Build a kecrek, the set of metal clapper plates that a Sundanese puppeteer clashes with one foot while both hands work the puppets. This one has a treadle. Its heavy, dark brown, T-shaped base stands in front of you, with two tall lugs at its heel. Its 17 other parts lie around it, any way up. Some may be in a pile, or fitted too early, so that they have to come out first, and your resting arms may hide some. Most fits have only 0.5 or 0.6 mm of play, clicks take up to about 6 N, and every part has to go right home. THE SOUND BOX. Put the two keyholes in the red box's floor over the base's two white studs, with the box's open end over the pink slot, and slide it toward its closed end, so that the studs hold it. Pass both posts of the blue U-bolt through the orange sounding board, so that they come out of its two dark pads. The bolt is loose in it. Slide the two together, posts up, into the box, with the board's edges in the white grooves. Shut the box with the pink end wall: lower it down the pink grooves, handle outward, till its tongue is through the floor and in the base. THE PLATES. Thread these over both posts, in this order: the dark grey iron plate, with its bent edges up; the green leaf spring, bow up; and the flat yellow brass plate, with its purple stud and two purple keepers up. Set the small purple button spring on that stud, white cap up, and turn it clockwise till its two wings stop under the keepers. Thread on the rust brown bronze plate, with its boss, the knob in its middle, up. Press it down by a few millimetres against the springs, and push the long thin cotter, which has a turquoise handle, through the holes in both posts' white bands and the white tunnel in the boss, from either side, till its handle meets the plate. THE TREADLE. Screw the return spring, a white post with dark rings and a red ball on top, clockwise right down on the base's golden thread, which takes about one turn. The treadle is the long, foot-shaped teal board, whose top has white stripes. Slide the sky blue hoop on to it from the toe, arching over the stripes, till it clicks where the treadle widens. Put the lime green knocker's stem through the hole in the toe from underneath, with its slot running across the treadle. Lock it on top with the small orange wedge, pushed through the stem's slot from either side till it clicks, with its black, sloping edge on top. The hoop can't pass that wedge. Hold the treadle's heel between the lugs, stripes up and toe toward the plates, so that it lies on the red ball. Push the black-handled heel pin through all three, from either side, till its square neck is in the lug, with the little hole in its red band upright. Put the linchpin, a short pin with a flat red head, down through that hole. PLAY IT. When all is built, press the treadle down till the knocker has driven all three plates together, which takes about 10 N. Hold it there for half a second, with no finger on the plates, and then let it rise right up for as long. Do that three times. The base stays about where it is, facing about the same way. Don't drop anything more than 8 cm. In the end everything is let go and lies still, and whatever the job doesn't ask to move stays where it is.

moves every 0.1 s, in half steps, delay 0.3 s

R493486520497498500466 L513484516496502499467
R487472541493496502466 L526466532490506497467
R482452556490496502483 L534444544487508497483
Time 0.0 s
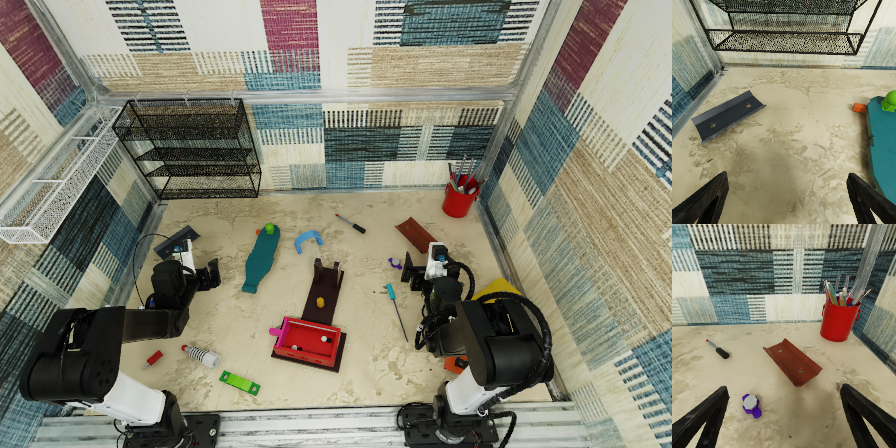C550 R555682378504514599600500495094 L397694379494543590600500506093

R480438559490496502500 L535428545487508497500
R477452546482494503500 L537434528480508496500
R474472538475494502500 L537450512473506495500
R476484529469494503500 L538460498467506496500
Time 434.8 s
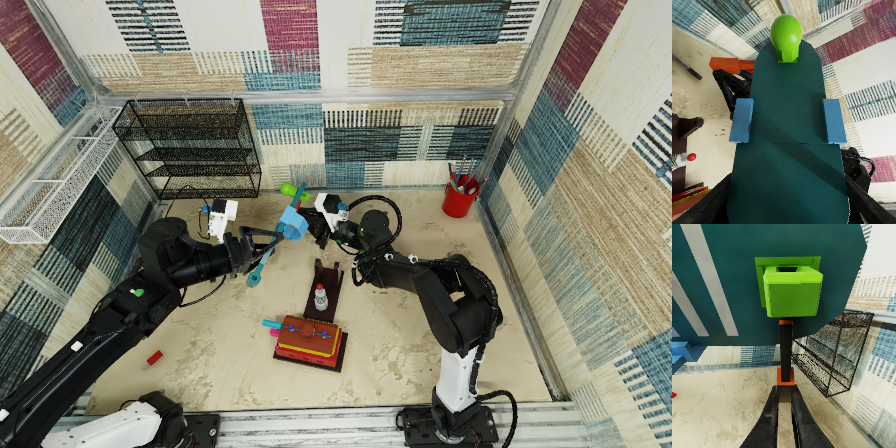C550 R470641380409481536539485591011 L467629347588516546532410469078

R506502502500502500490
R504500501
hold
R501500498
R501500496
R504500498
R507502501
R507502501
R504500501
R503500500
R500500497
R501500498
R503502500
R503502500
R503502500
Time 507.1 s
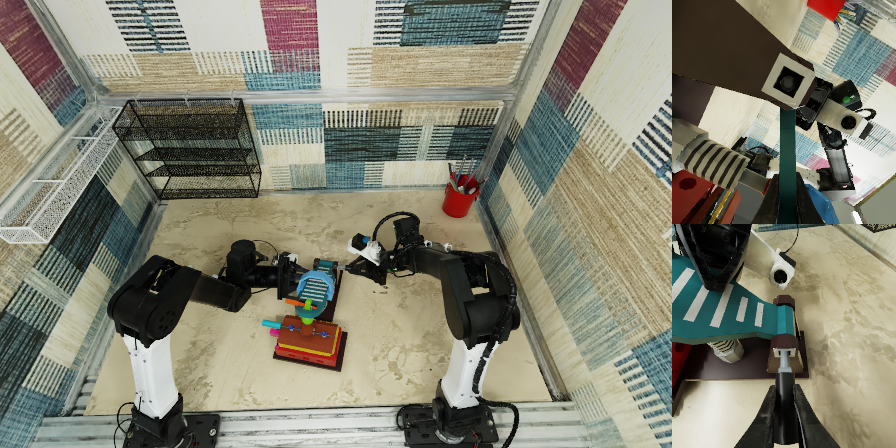C550 R503695374417553518522500598015 L483686360600508506505411546010

R504496495515500497490 L501496498
R504496495503500500490 L500496500
R504496495492500501490 L499496502
R504496495490500502490
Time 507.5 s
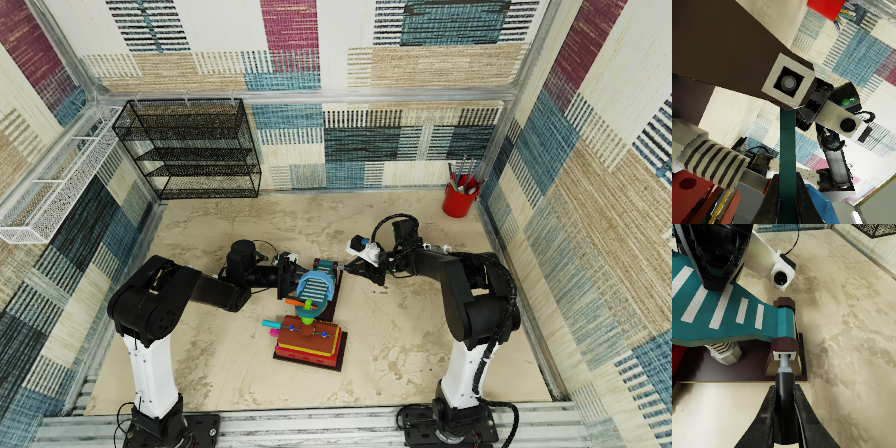C550 R503695374417552521521495598015 L483686360600508506505411546010

R504496495492500501490
R503496497493498502490
R504496498493498502490
R504496498493498502490
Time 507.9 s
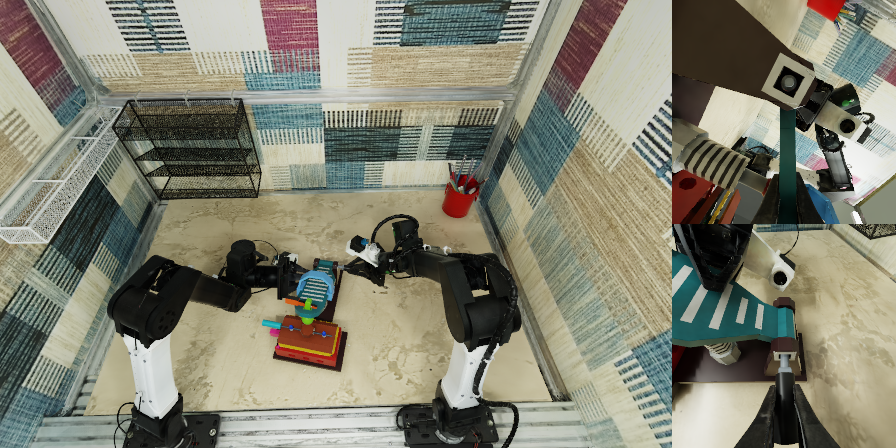C550 R503695374417552521522495597015 L483686360600508506505411546010

R504496498494498501490
R504496498
R503496497
R503498497
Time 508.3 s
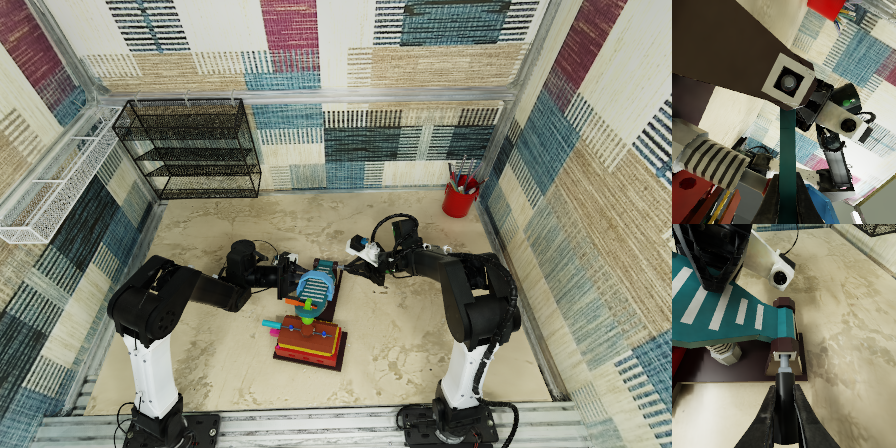C550 R502695374418553521522496597015 L483686360600508506505411546010

R503496500
R503496500
R503496500
R501496498
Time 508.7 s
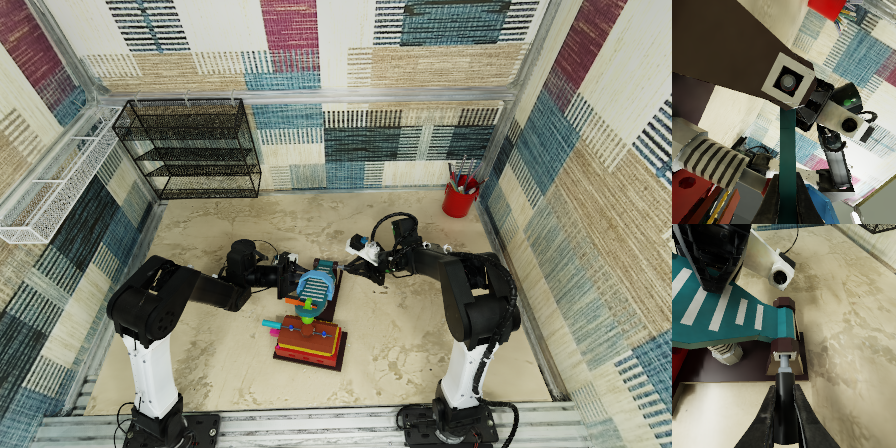C550 R503695374418553520522498598015 L483686360599508505505412546010

R501496498
hold
hold
hold
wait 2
